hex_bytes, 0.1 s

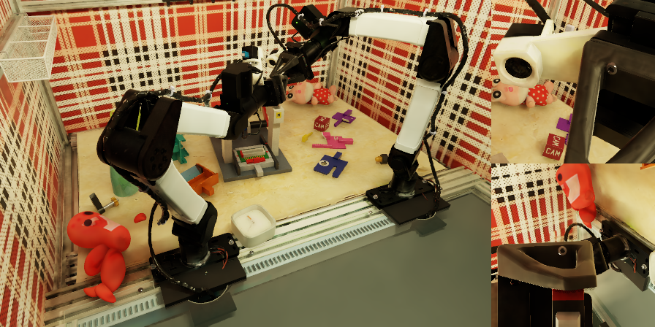R 81 327 850, -76 43 -49, 42 90 14, 24. L 73 332 846, 50 -5 86, 82 -29 -49, 63. Camera 640, 0 58 82, 100 0 0

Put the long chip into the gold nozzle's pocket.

7FB8067AB8007F8802BD5800800800800800800C19
